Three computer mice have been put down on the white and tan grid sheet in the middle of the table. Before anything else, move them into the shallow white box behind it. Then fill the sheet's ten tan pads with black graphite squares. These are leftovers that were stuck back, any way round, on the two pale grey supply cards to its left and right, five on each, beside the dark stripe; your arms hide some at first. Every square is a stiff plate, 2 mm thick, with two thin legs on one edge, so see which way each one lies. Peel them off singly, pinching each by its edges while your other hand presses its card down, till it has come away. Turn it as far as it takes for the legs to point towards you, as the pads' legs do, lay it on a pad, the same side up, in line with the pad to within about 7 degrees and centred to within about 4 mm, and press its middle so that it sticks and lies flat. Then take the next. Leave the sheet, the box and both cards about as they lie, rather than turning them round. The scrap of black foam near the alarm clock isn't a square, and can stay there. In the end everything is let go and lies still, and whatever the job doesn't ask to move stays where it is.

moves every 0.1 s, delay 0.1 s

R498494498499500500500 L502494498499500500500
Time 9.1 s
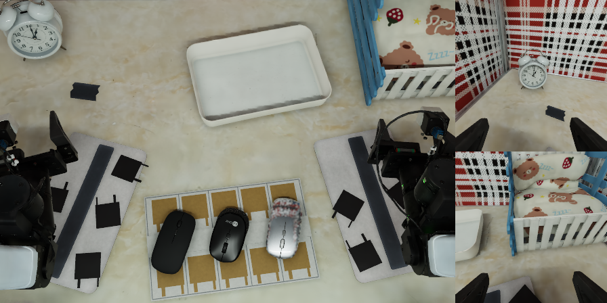C567 R584693349510527596599497490087 L418682344473508596596497527087

R495488496498500500500 L504487497497500500500
R490484493496500501500 L506483494495500501500
R486483491495500502500 L508484492494501501500
R483491488491502502500 L511496491489501501500
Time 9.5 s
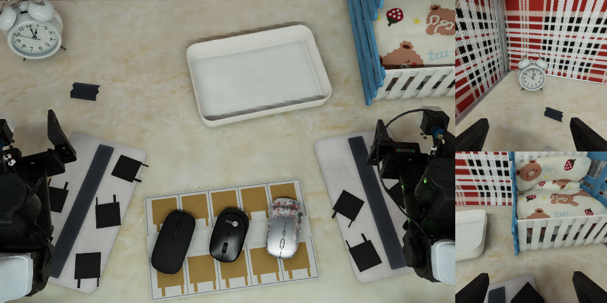C567 R581689347508528596600497492087 L419677342474508596596498526087

R483499485488503503500 L513505489485501502500
R482505483486504503500 L515509488483501502500
R484509481485505503500 L514511486483501502500
R484509481485505502500 L514513485482500502500
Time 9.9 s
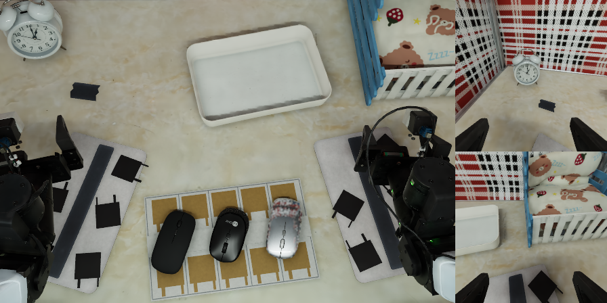C567 R574687342506537593600499494087 L424676338477517596597501523087

R484508480485506502500 L514514483482500502500
R484506480485506502500 L515513482482501502500
R483505479486507502500 L514512481482501502500
R483505477485507502500 L515512479482501503500
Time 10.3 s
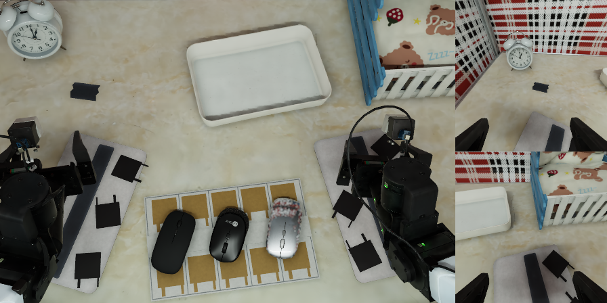C567 R566690336506550586600499494087 L431679333481532593598507518087

R483504475485508502500 L516511477481501503500
R483501474485508502500 L518510474480502503500
R482498473485509502500 L518509472480502502500
R480498471484509502495 L520507469478504502500
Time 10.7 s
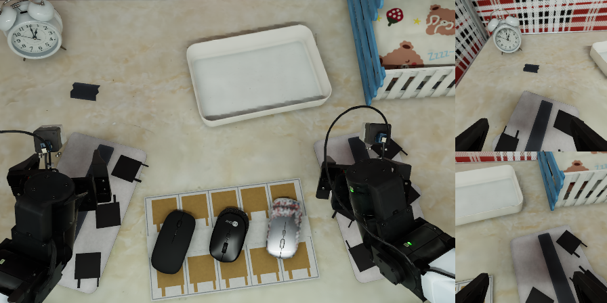C567 R557691329505563577600500493087 L439682327486548587599511510087

R479500469482509501495 L521507466477505503500
R477506465479510500500 L526508460473507502494
R475508461477510500500 L531511455470509503494
R473511458476510499500 L535518449466512502500
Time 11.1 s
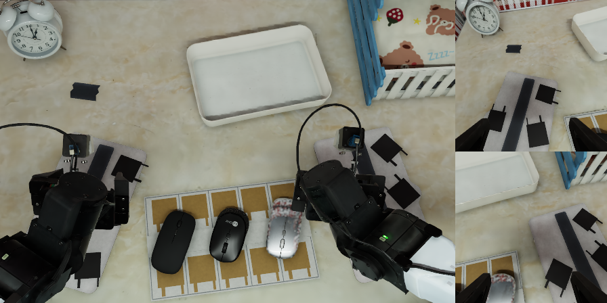C567 R545690320505576565600502490083 L450682318494565576599513497083

R472513456475511500500 L538523444464514501500
R475514458477510500500 L532525447467513499500
R479514462479510500500 L528523452471512498500
R486511469483508499500 L520517463478508498500
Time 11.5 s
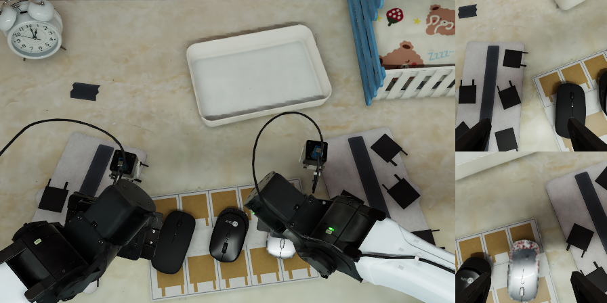C567 R531694308507589544599500484083 L464690302505588548596508474081

R490508475487507499500 L518511471483507497500
R496504484491505499500 L512503482490504498500
R501500490495504499500 L506499490494502498500
R503498494497503498500 L503496495497500499500
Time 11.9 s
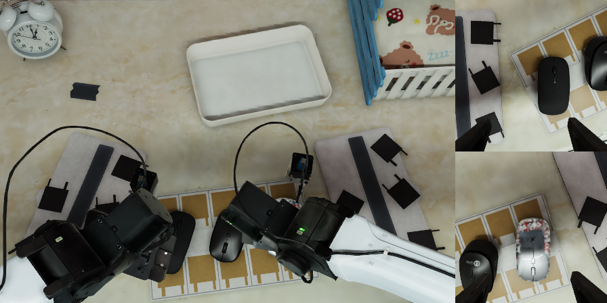C567 R528697303508593535598499480083 L468694296509593536595503468081

R503497496498502498500 L501495497
R503497497 L500495498
R502497497 L500495499
R502498498 L500496499
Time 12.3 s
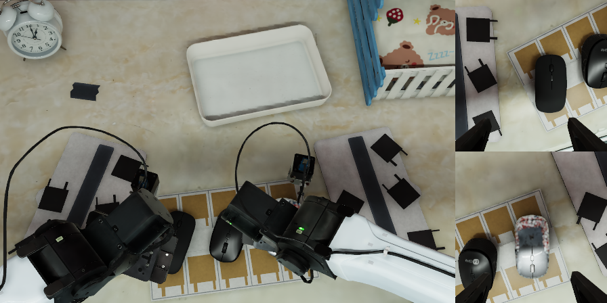C567 R528696302509594534598499478083 L468693295510593535595501468081

R502499498 L499498499
R502500499
hold
hold
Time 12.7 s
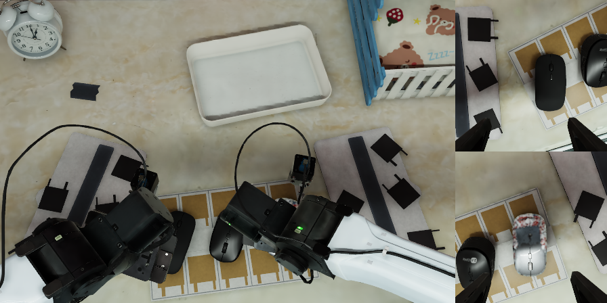C567 R529696302510594533597497478083 L468692295510594534595502468081

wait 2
R500505505
R500511508501499500500
R501523512
R502534514501497500500
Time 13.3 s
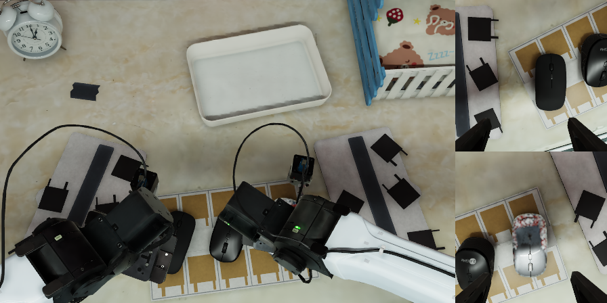C567 R528698302510594533598498478083 L468692295509594534595502468081

R504540511
R502540509
R498531507502498501500
R498525506502499502500
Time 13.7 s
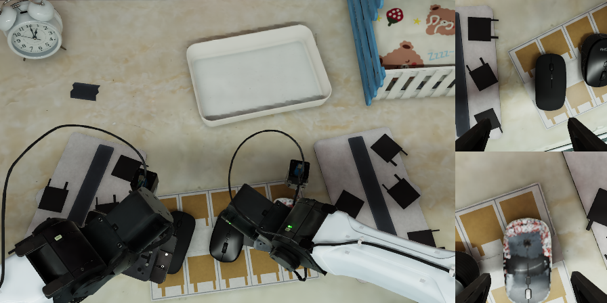C567 R529710304512594532598495480082 L468692295509594534595502468081

R499518505
R501515503
R503511502
R504509502
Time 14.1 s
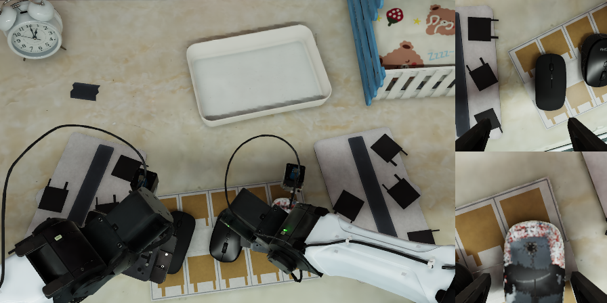C567 R528714305510594533598497480082 L468692295509594534595502468081

R505507501500499499469
R506506500500499499469
R506506500499499499484
R506506500
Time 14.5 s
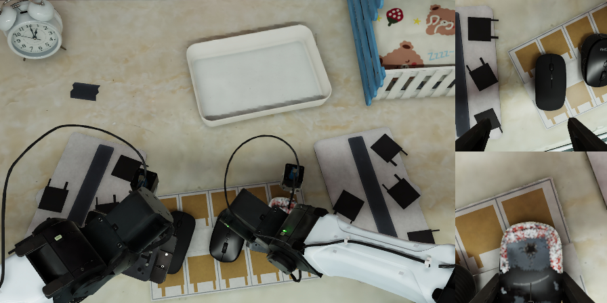C567 R527714305509594534598498480056 L468692295510594534595502468081

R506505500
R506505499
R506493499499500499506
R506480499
